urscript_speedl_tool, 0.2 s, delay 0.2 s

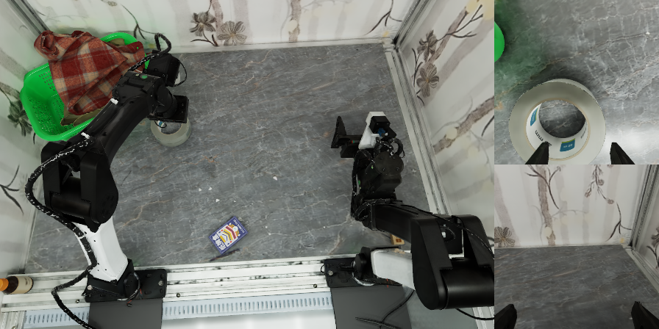R 282 704 388, -2 9 100, 100 2 2, 96. L -212 769 450, 1 95 30, 100 2 -9, 53. Camera 865, -1 93 36, 100 1 0

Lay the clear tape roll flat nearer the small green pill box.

speedl(in_tool([0.000, 0.000, 0.000, 0.00, 0.00, 0.00]), a=5) # right
rq_move(0) # right
speedl(in_tool([0.020, 0.025, 0.002, -0.05, -0.23, 0.06]), a=5) # left
rq_move(117) # left
